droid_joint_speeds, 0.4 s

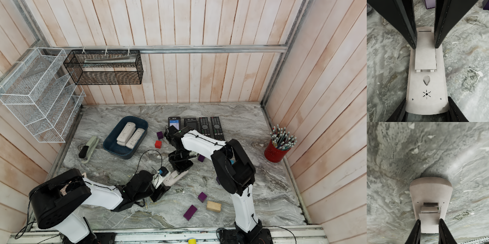R joints 38 116 86 -59 -12 89, 278 -43 44, -12 17 -98, -78 -63 -2, 24. L joints -51 95 24 32 0 0, 228 17 13, 48 -61 -63, -79 -61 0, 48. Camera -138 -68 891, 64 -1 -77, -2 -100 -1

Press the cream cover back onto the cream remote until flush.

[0.00, -0.04, -0.01, 0.02, -0.01, 0.01, 0.79, 0.00, 0.00, 0.00, 0.00, 0.00, 0.00, 0.55]
